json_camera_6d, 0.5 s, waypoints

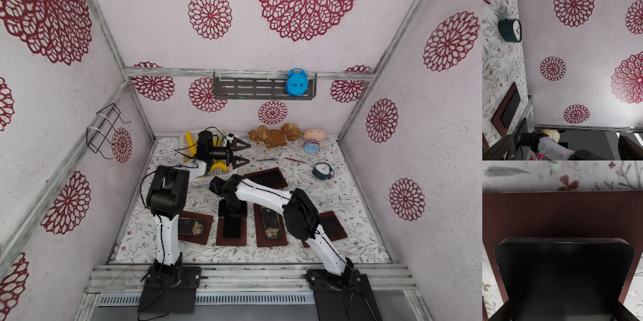R -37 245 883, -5 65 76, 100 5 2, 73. L 25 -28 852, 100 3 2, 3 -66 -75, 92. Camera 876, 2 -64 -77
{"right": {"position": [-0.037, 0.245, 0.883], "rotation": [0.019, -0.756, 0.655, 0.999, 0.047, 0.025], "gripper": 0.073}, "left": {"position": [0.025, -0.028, 0.852], "rotation": [0.014, -0.754, 0.656, 0.033, -0.656, -0.754], "gripper": 0.092}}

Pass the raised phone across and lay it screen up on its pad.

{"right": {"position": [-0.040, 0.257, 0.895], "rotation": [-0.001, -0.744, 0.668, 1.000, 0.013, 0.016], "gripper": 0.032}, "left": {"position": [0.025, -0.028, 0.852], "rotation": [0.015, -0.754, 0.657, 0.033, -0.656, -0.754], "gripper": 0.092}}
